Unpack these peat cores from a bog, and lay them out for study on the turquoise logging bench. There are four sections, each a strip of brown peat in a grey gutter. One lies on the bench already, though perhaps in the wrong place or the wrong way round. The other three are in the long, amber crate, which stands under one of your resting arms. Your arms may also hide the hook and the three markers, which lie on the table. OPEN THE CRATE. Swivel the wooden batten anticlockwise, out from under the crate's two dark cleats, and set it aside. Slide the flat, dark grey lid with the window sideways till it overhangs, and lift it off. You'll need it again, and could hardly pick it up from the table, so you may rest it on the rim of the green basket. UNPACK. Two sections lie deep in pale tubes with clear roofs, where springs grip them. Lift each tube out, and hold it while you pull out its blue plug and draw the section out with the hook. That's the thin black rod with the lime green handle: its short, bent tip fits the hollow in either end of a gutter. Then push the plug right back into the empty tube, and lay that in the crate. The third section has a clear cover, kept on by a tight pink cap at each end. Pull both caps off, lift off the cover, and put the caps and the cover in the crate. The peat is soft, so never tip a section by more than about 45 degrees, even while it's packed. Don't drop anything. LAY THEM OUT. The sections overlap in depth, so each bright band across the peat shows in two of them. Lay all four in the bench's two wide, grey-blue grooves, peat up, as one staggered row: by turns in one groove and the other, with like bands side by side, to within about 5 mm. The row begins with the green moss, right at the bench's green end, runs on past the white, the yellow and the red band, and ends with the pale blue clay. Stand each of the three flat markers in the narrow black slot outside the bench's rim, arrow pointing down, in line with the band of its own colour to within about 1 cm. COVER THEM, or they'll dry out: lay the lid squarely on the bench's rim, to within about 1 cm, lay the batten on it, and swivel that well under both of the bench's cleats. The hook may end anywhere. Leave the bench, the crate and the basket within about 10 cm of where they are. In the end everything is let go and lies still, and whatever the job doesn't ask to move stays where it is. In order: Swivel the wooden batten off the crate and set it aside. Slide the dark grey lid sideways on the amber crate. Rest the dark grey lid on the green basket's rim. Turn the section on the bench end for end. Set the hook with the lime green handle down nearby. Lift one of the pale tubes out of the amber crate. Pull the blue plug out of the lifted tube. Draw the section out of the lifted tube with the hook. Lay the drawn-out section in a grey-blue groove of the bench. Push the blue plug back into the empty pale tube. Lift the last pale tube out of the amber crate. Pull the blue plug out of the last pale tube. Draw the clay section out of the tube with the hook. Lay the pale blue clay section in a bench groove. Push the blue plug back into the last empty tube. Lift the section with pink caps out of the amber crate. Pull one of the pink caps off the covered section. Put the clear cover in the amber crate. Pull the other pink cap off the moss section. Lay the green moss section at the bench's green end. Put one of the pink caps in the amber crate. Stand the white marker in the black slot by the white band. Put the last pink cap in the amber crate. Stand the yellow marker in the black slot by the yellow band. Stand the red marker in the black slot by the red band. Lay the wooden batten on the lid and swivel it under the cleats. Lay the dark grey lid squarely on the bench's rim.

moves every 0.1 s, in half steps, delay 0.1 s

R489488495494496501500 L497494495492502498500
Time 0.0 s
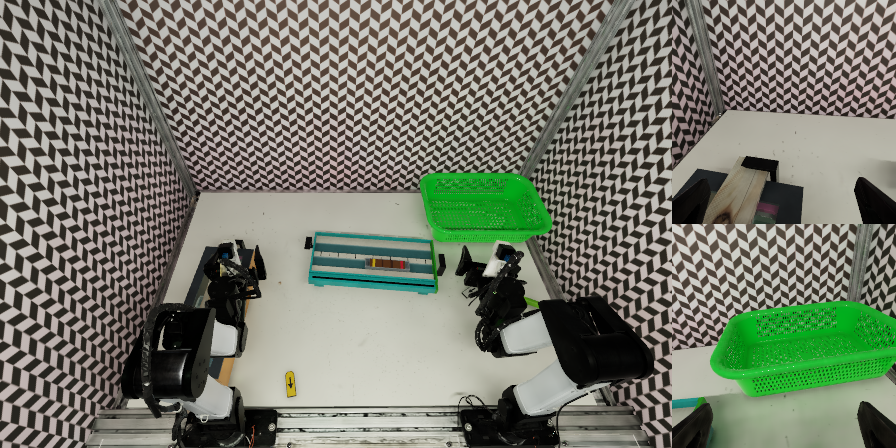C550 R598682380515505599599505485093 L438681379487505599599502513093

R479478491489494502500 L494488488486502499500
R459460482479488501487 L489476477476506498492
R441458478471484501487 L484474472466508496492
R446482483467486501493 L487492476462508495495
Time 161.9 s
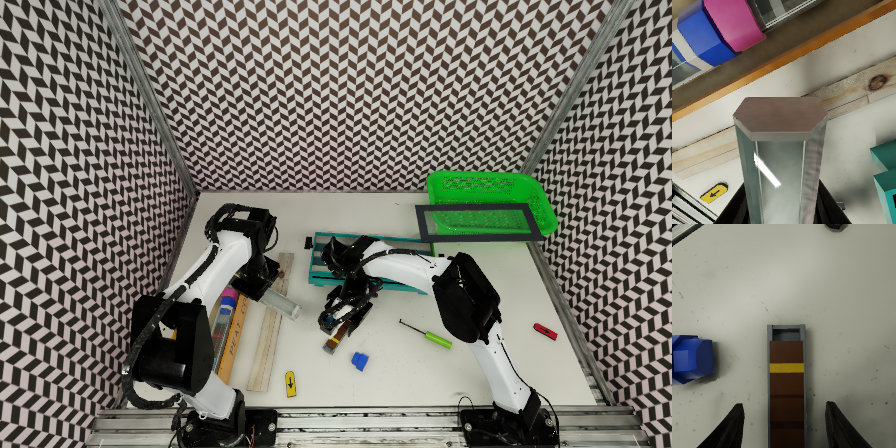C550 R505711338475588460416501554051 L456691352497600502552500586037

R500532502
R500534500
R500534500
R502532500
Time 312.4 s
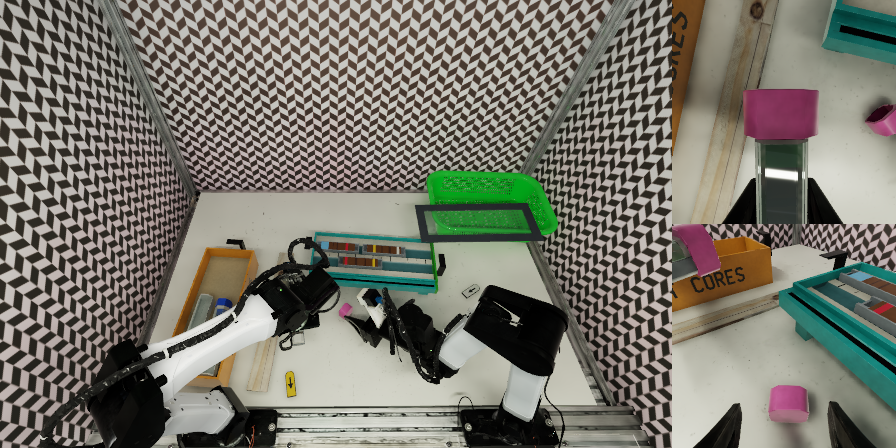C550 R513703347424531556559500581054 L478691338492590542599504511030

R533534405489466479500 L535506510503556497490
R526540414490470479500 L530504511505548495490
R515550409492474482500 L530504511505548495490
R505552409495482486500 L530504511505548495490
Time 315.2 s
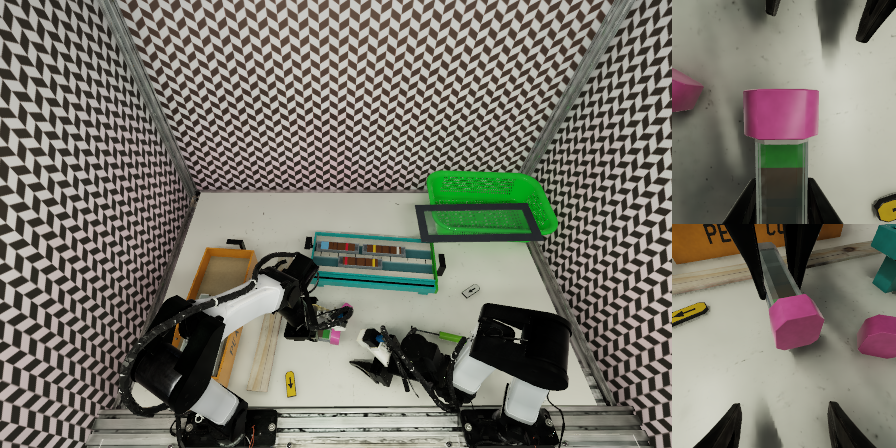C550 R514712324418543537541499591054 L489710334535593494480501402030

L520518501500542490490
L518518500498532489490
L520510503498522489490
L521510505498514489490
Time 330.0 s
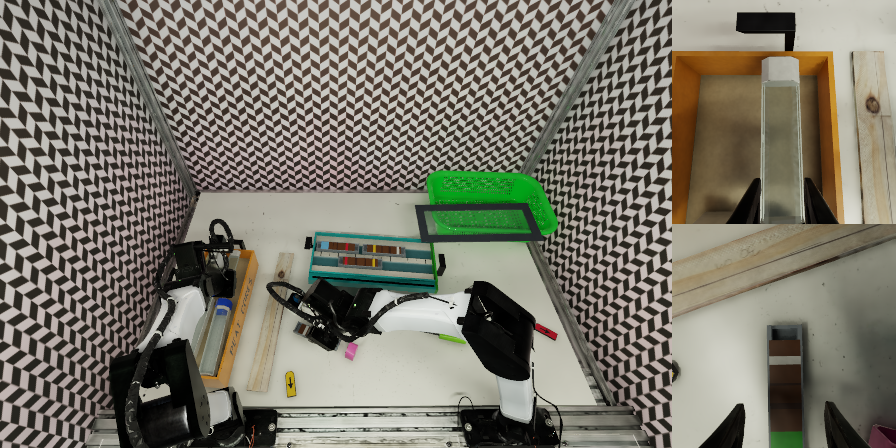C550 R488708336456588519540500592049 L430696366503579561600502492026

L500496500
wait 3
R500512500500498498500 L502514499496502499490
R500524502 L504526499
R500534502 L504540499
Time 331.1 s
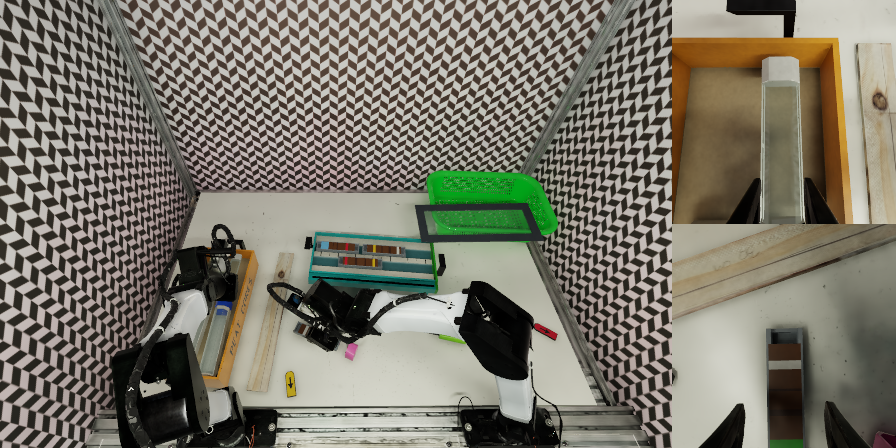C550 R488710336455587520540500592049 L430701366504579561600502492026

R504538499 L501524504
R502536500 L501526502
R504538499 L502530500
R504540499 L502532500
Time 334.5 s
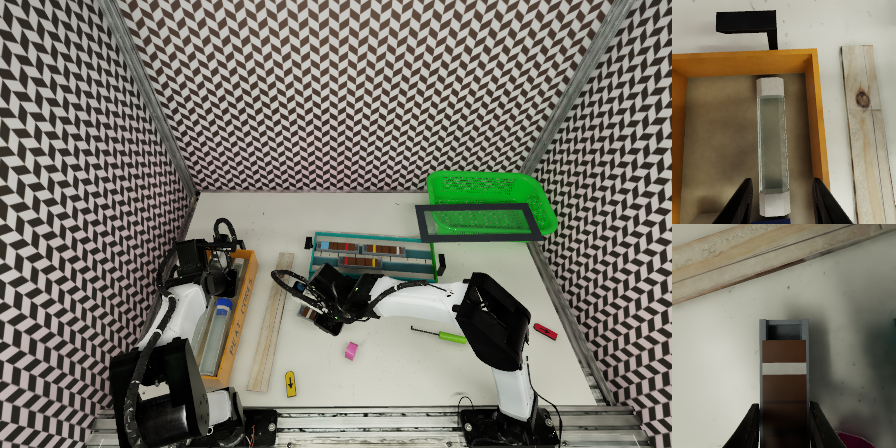C550 R491708345458589519538499592030 L433697365507581558599501486038

R539424544499484504490 L548466478500534502500
R547420552501486504490 L551466477499538504506
R554420552501484504490 L553470473497538503506
R555424546501484504490 L554476472497538503500
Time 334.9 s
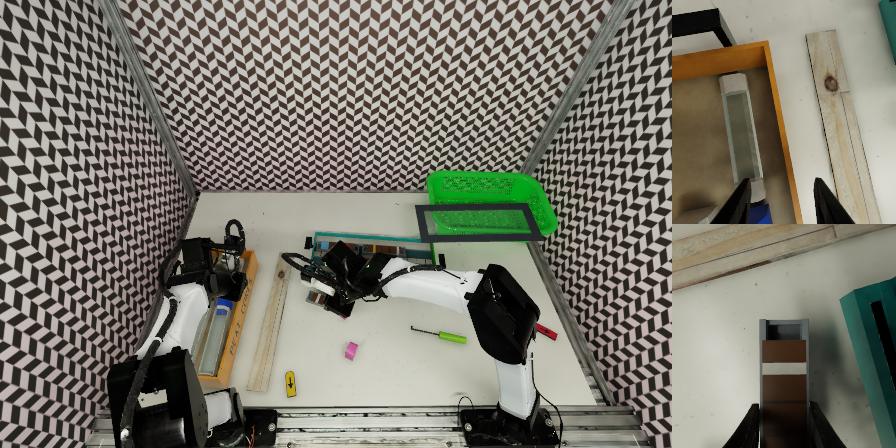C550 R498702354458589516534499594030 L439694362515583554596501471041

R556430540501482504490 L554478470497538503500
R561434537501482504490 L554480470497538503500
R564436535501482504490 L552478471497538503500
R566438534501480504490 L552480471497538503505
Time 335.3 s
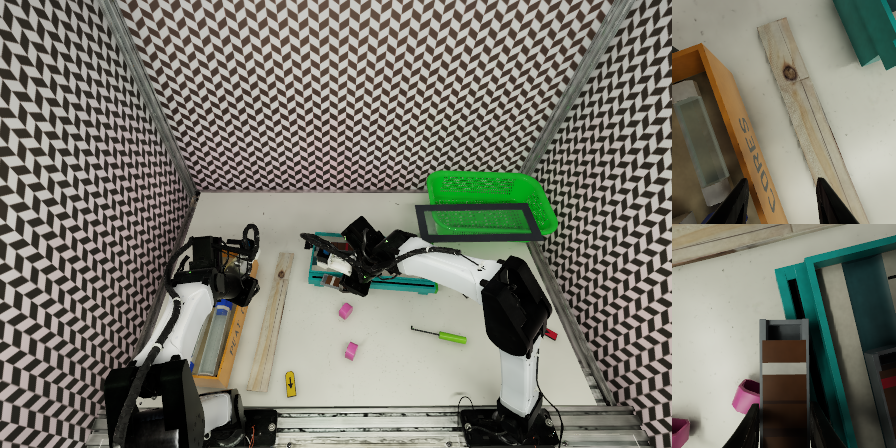C550 R508697364457589514530499595030 L448693358523585547589501454043

R566440532501480506490 L552480471499538504505
R567442528501480506490 L552482469499538504500
R570448525501480506490 L552484469499538504500
R573452521501480504490 L552484471499538504500
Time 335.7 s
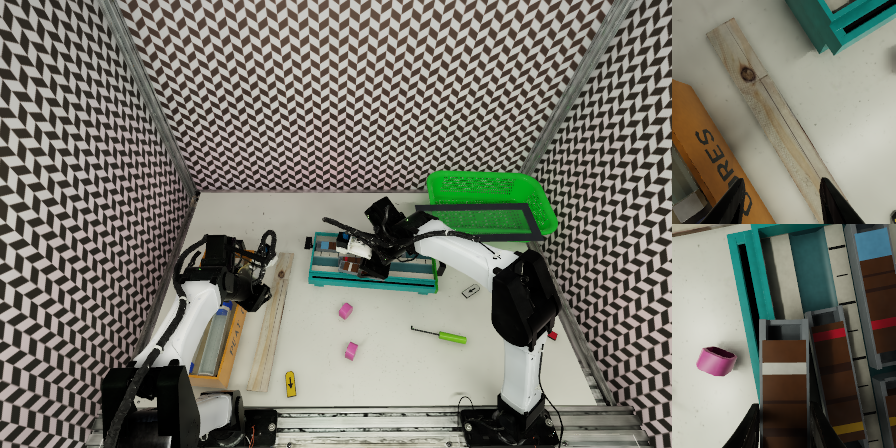C550 R520693372457589512525499597030 L456693354529587539578501438047

R572456519501480504490 L552484471500538502500
R575464513499480504490 L552486471499538504505
R576472510499480506490 L550490471497536503505
R577482506499482506490 L550492471497536503500
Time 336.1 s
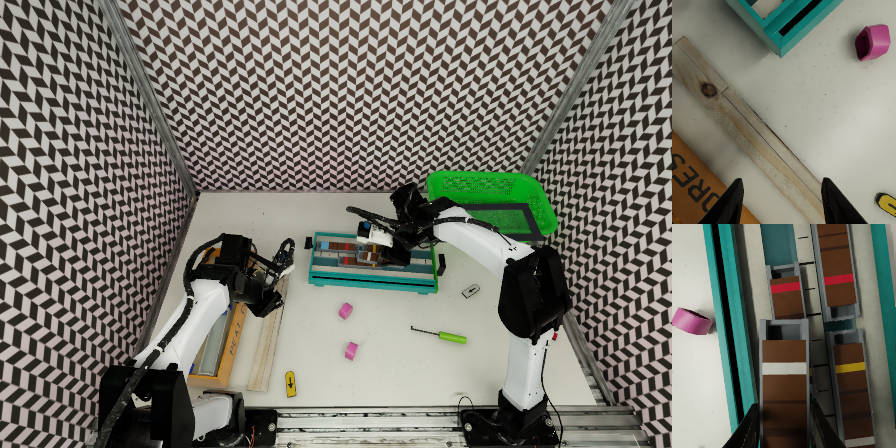C550 R533690379456589510519498598030 L464692349534589531565502424051

R577494497499482506490 L548496472497536505500
R574506491497480505490 L548498470497536505500
R570516481495480503490 L548498472497536505500
R551528475495482503490 L552500469496540507500
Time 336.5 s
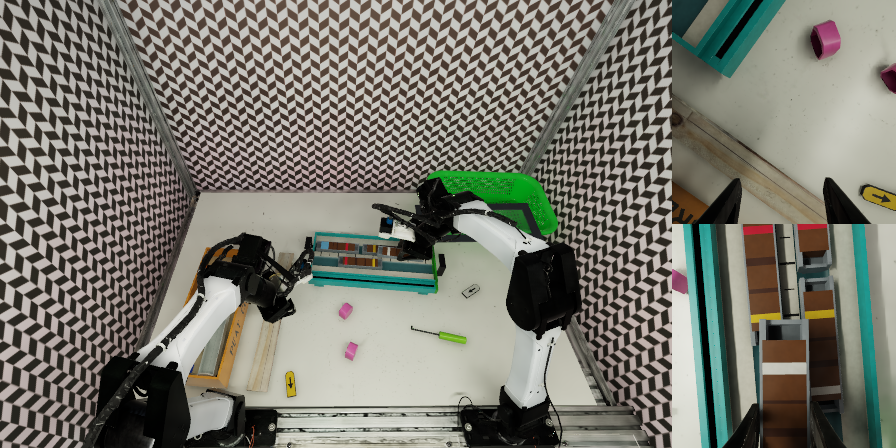C550 R548692383455589509514497599030 L474692345538590522546502411052

R531540472495486505490 L559502467496544509500
R510528474495490505490 L564506462497548512500
R498508483498492508490 L564508462499550512500
R492492490500494508490 L562510461501550513500
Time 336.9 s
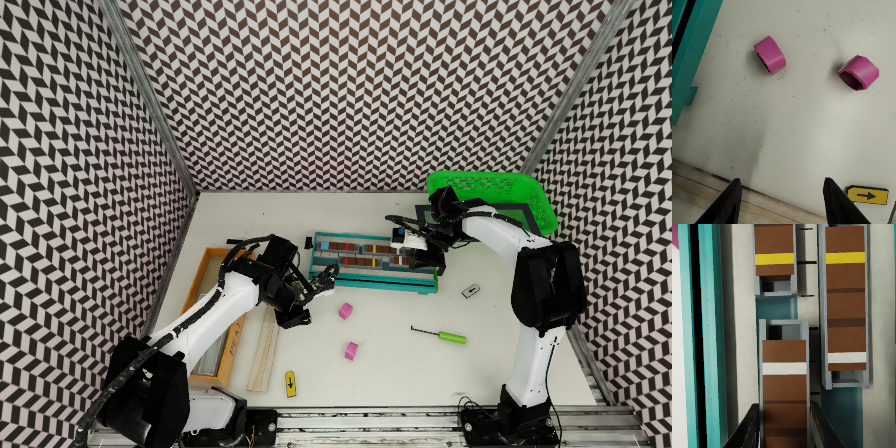C550 R553698381456590505509499600030 L484693340539592511526501403052

R493490488498496508490 L562512465501550513500
R493492484494498507490 L560514465501550513500
R493492484495498505490 L559516467503550513500
R495494485495500505490 L559518469503550513500
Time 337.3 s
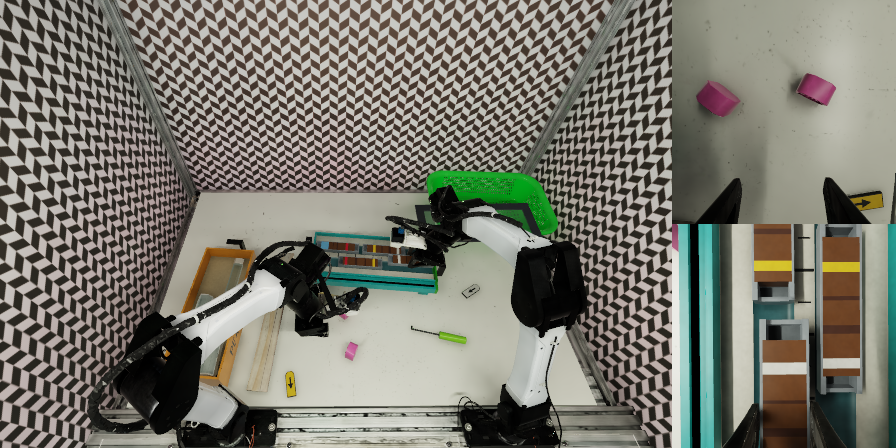C550 R552698381455589506508497600030 L496696333535594500498501400052

R499494485 L556520470503548513500
R501494488 L535514482504534509500
R501490494 L526516484504530509500
R500490498 L522514487504526507500
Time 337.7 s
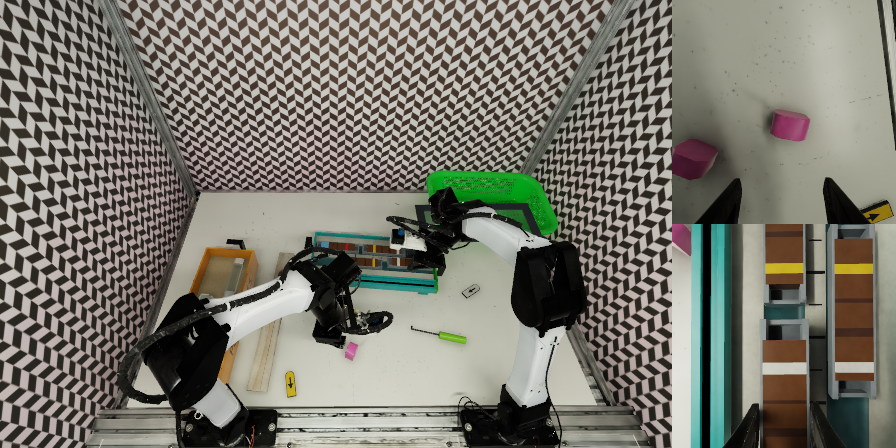C550 R552698379453588503507500600030 L506700329530595493474501403052

R502492500 L527516488504528507500
R501494502 L525514489505524505500
L515514497505518503500
L508514502504512501500
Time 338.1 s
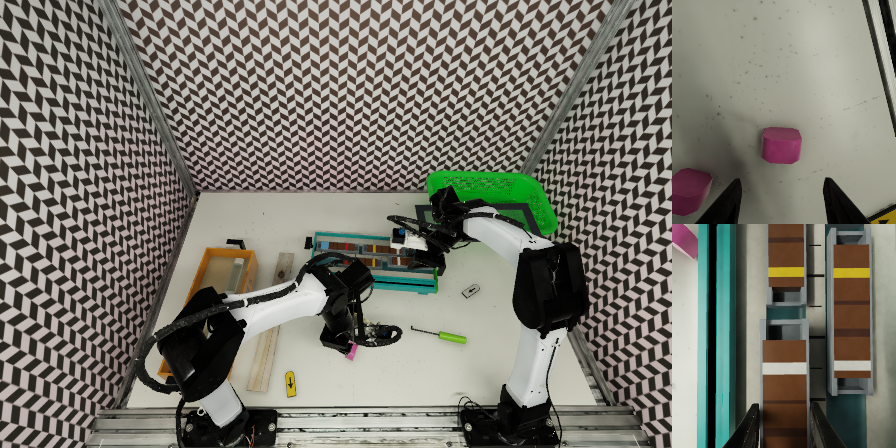C550 R552697379453588504507499600030 L510703326525596490462500407052

L505514503504508501500
L504516501503506503500
L502520499501506502500
L499522498501506504500
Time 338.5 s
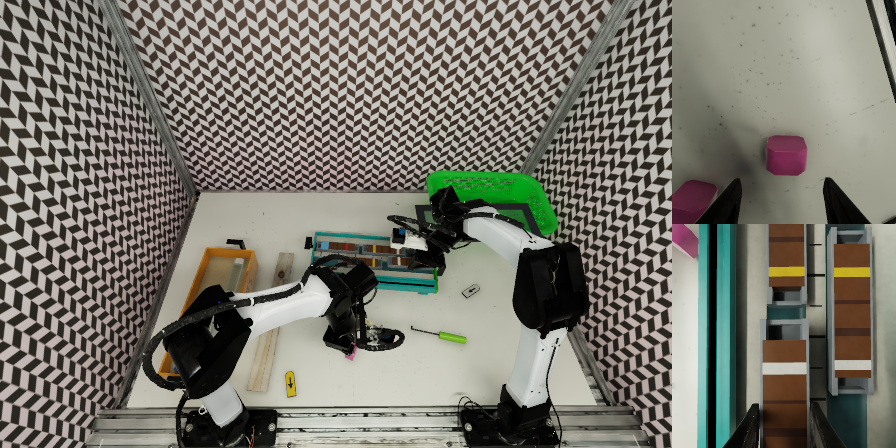C550 R552697379453588504507499600030 L512704326526596491459502409052

L497520497499504504500
L493516496499504504500
L491512494
L489510493
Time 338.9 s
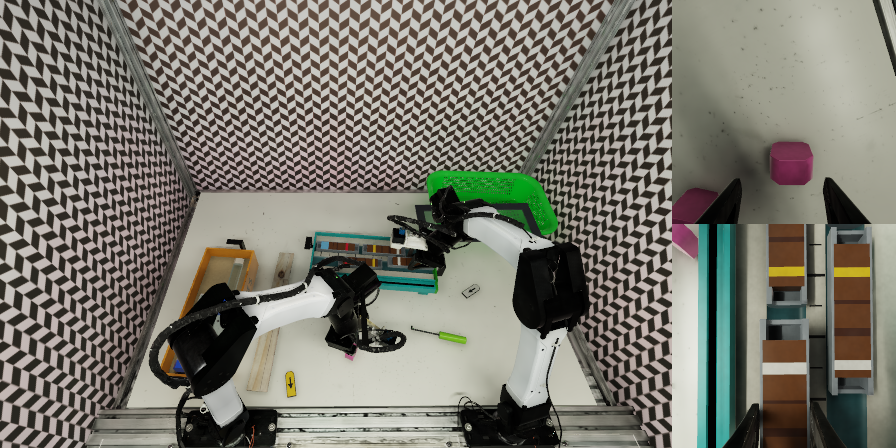C550 R552697379453588504507499600030 L513706327526596491457503410052

L487512493499502506500
L487512493499502506500
L489510493
L491506496
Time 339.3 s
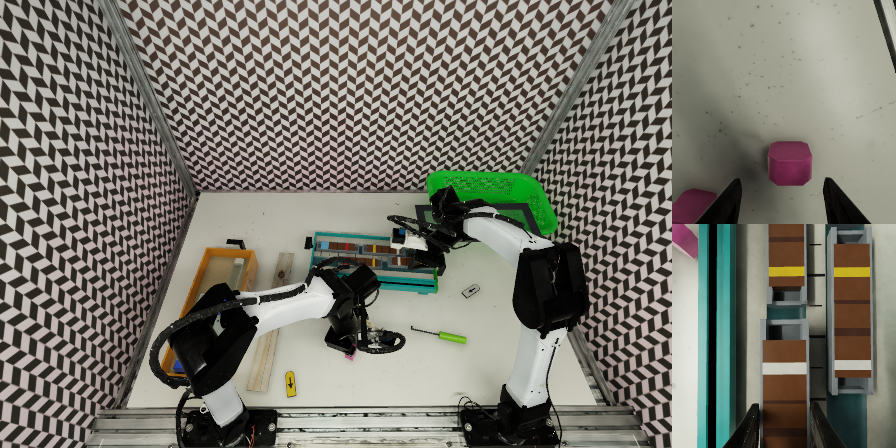C550 R552697379453588504507499600030 L512706326525596491457503410052

L495504497
L497502497
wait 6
R502510500 L500512498
R504518499 L499522498
R504520499 L499532498
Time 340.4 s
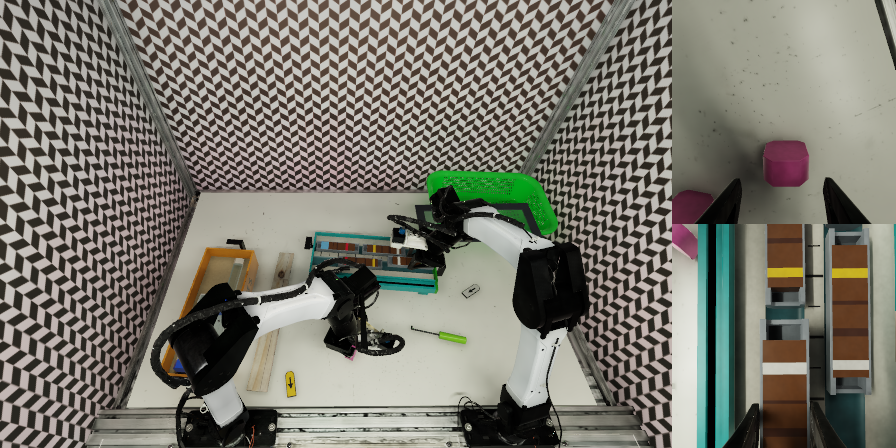C550 R552697380453588504508499600030 L511708326523597490456502410052

R502522499 L504530501
R501524494496500499490 L507524506
R501524494 L509518506
R502526492 L509514506
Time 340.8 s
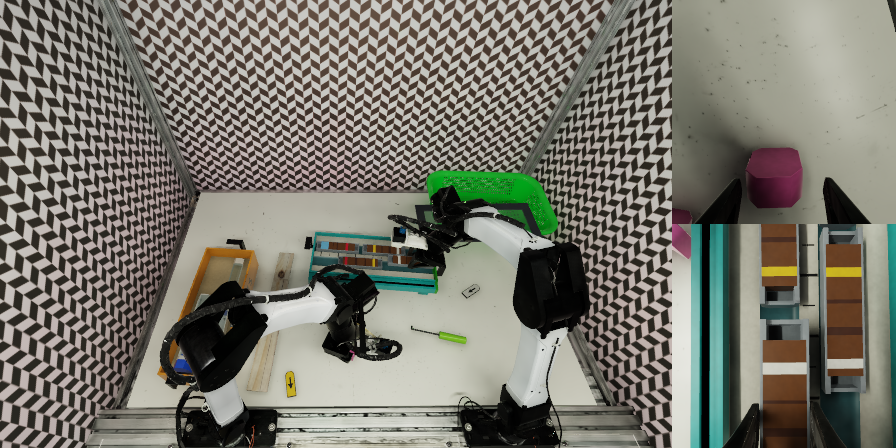C550 R552697380453588506508498600030 L510713325522597489456500410052

R502530492 L507514506
R502534492 L507516506
R502536492 L505514505
R502534492 L505508505
